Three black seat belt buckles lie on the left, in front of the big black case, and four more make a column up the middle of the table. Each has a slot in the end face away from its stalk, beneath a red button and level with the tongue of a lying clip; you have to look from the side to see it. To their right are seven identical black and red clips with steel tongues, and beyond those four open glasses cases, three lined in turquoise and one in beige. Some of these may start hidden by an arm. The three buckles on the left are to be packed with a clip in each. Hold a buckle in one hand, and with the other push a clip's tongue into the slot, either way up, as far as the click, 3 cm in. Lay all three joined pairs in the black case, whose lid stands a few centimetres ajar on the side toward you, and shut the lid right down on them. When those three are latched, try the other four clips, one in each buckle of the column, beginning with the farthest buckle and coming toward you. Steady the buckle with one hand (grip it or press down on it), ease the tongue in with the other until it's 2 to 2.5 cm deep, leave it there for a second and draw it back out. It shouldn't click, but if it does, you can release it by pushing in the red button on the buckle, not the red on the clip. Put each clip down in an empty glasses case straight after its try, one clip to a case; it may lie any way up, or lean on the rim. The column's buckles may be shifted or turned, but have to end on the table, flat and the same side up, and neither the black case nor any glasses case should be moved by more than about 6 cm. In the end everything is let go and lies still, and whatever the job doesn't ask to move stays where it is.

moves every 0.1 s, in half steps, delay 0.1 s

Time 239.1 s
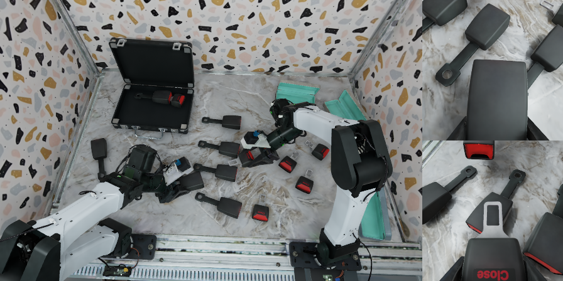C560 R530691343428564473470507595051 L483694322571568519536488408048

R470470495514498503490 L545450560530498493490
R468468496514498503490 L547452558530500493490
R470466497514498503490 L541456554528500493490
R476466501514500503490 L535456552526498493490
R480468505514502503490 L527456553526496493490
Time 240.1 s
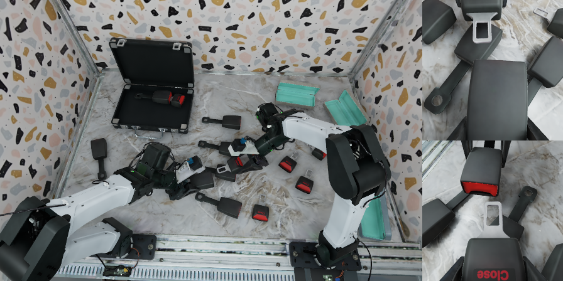C560 R521691337429564471467507594051 L490693324572568516531490405048

R495468514514502505490 L514462541522494493490
R495468514514502505490 L510470532518496493490
R497468514514500503490 L505482518510498496490
R497466512514500505490 L502492508
R497470512512500503490 L500496502
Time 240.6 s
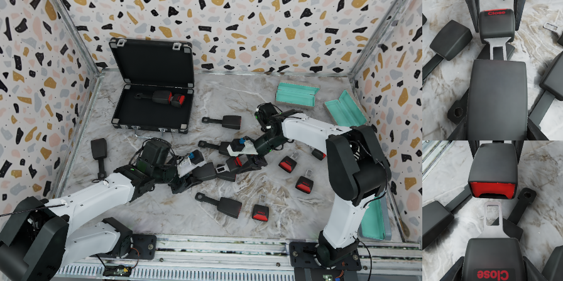C560 R521690338429564472468505594051 L492689329573564524533498406048

R496480510510500504490
R498492508
R498498506
R500500506
R500500504
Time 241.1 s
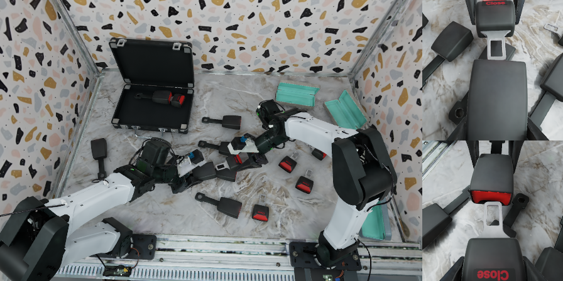C560 R520687339428564475468500595051 L492689329574563525533498406048

R500500504
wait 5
R504504496500504498490
R506508492500508498490
R507510488498512500490
R509510484498514500490
R503506488498510500490
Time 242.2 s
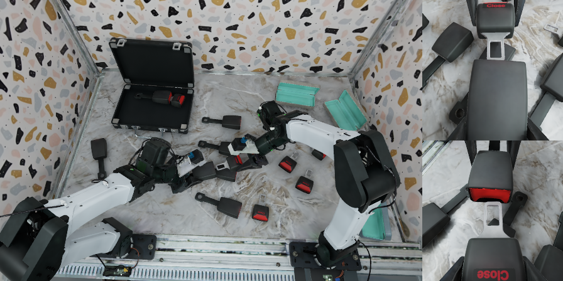C560 R521688338427565478470499595051 L492689329574563525533498406048

R496502494498506500490
R496502496
R496504494
R498504492
R498504490
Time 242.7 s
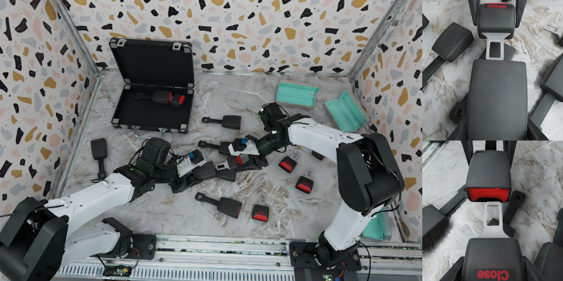C560 R521688338426564480474499596051 L492689329574563525533498406048

R500504490
R500504490
R500504490
R502504492
R502502494
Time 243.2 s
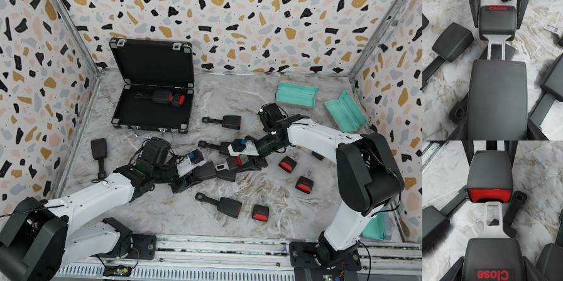C560 R520689337426564480474500596051 L492689329574563525533498406048

hold
hold
hold
hold
hold
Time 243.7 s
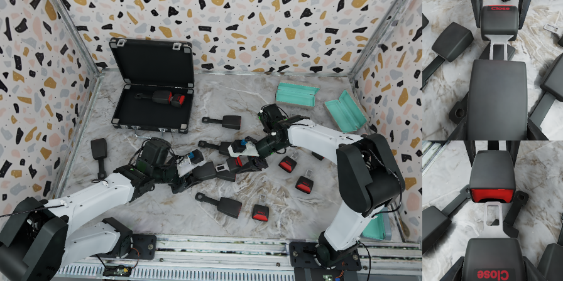C560 R521688337426564480474500596051 L492689329573563525533498406048

hold
R490500500
R482500501500502500490
R474500497
R470500497
R470492491500498504490 L508488502504502496490
R467486488500496508490 L516476505510504492490
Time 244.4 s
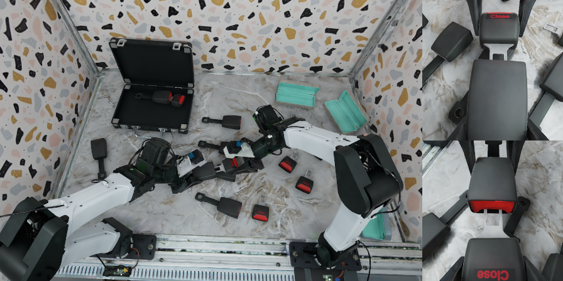C560 R516688335426564479473500596051 L492689329573563524533498406048

R463480486501492512490 L522466509513506487490
R459476482501490516490 L529454513517508483490
R449472476499488522490 L537444514521512479490
R439464471499484526490 L543434518525514475490
R451468476499486522490 L539438518523512477490
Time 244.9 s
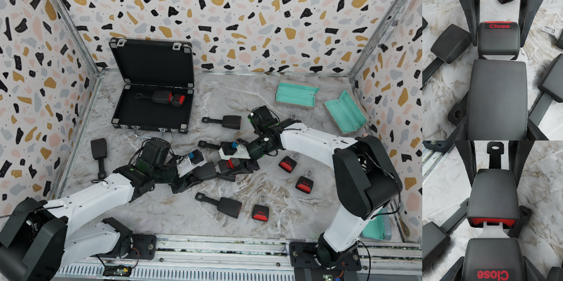C560 R513687334425563479472499596051 L493688329575562524532498405048

R461470482499488520490 L535442518521510479490
R461470482499488522490 L535442518521510479490
R461470482499488522490 L535442518521510479490
R461470482499488522490 L535442518521510479490
R461470482499488522490 L535442518521510479490
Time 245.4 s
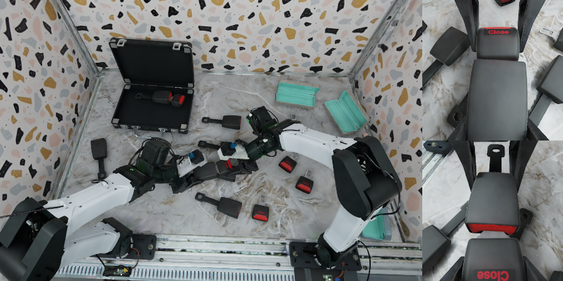C560 R512687334425563478472500596051 L493688329575562524531498405048

R469478487501490516490 L527454517517508483490
R478484491501494512490 L521466515513504487490
R478484491501494512490 L521466515513506487490
R484490495500496508490 L515474513512504491490
R490494498500498504490 L511482511510502494490
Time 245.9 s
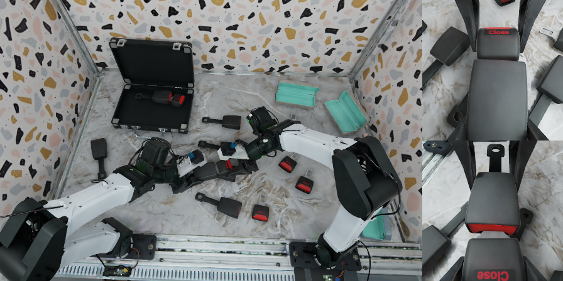C560 R512687334425563479473500596051 L493688329575562524532498405048

R494498500500498502490 L506486510508500496490
R494498500 L506486510508500496490
R496502502500500500490 L504492508506500498490
R500504504500502498490 L500496508504498500490
R504508506500502496490 L496502506502498502490
R508512508502504494490 L494506506500496504490
R508512510502504492490 L492508504
R508512508500504494490 L494508504
R508510508500504494490 L496506504
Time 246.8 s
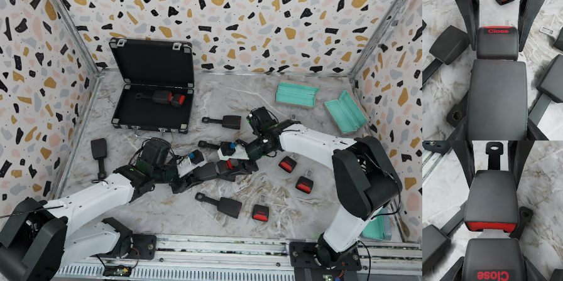C560 R513688334426564479473501596051 L493688329575562523532498405048

R506508508500504494490 L496506504
R506510508500504494490 L496506504
R506508508 L496506504
R506508508 L496506504
R504506506 L496504504
R502506504 L498504504
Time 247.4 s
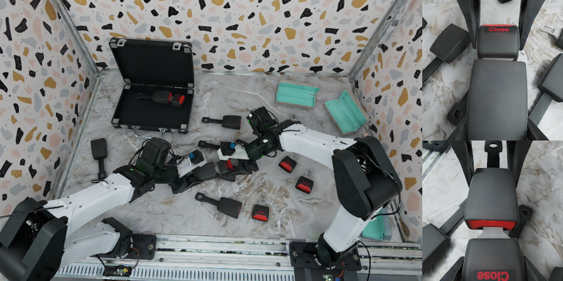C560 R513688334426565480474501597051 L493688329574563524532498405048

R502504504 L498504502
R502504504 L500502502
R502504504
R502504504
R502504504
R502504502
R502504502
R502504500
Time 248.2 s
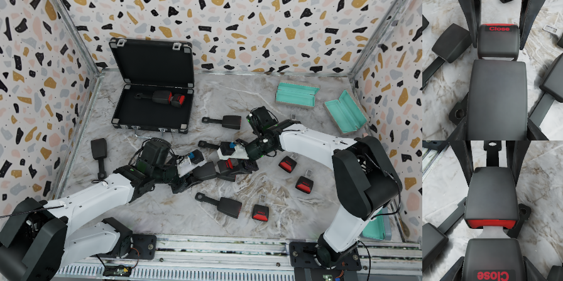C560 R513688335427565480474500597051 L493688329574563525533499406048

R502504500
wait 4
R496500498500498502490
R492498496
R492498496500498502526
R492498496500498502526
R492498496500498502523
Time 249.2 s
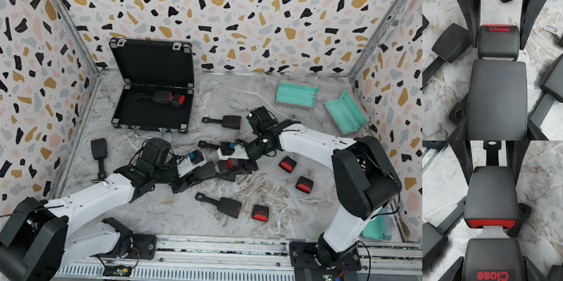C560 R513689335427566481475500597064 L493689329574563525533499406048

R490492494498496506500
R488486493498496508500
R488486493498496508500
R490486494498496508500
R508474500498498508500
R526464505500498508500
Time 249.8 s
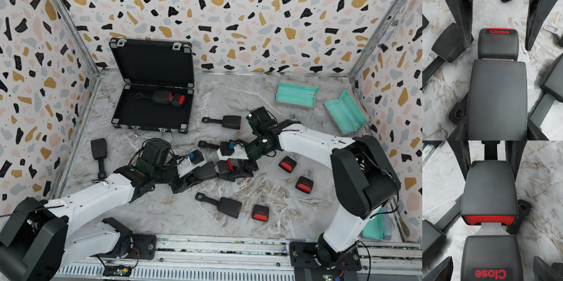C560 R513689335428567481475501597075 L493689329574563525533499406048

R548458508
R567450513
R579450512502502504500 L492500510500502500490
R584454506502506502500 L483498523500506500490
R590464502502510502500 L477498531500508500490
